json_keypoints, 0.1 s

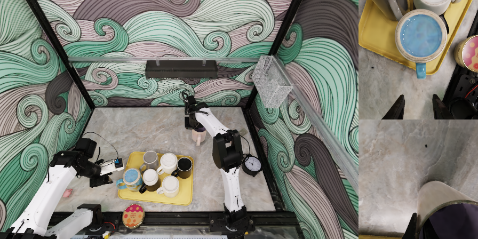R 469 -149 118, 32 -1 -95, 0 -100 1, 8. L 154 246 154, 11 -31 -94, -95 -32 0, 39. Camera -133 -67 898, 65 0 -76, 0 -100 0
{"right": {"points": [430.2, -147.8, 231.4, 468.8, -134.4, 117.7, 468.7, -162.8, 117.9]}, "left": {"points": [141.0, 283.7, 267.5, 126.0, 236.4, 154.3, 182.1, 255.5, 154.4]}}

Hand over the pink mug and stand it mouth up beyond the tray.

{"right": {"points": [431.5, -147.4, 219.5, 471.7, -137.7, 106.4, 471.6, -157.7, 106.5]}, "left": {"points": [147.4, 273.0, 234.3, 136.8, 224.2, 121.2, 192.7, 245.4, 122.6]}}
